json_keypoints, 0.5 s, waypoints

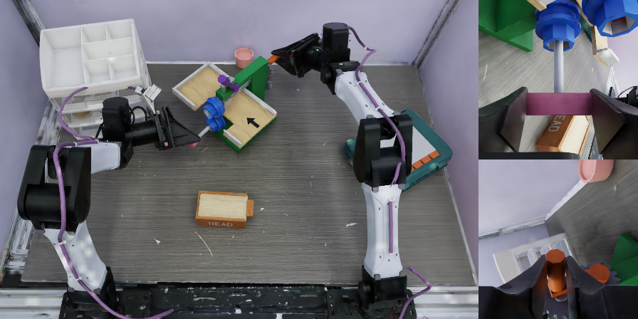R 628 -114 170, 72 54 -43, -30 -31 -90, 18. L 395 119 119, 38 -89 -23, -41 -39 82, 64. Camera -153 4 980, 49 -1 -87, -1 -100 0
{"right": {"points": [541.2, -179.4, 221.5, 633.9, -108.4, 187.8, 622.3, -120.2, 153.1]}, "left": {"points": [348.9, 225.8, 146.8, 377.7, 102.2, 153.2, 411.9, 135.1, 84.1]}}

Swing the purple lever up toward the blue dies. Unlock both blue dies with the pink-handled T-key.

{"right": {"points": [540.8, -181.5, 222.0, 633.3, -108.3, 190.6, 619.8, -122.0, 150.5]}, "left": {"points": [346.5, 222.8, 152.3, 381.0, 102.6, 148.0, 412.6, 134.8, 92.8]}}
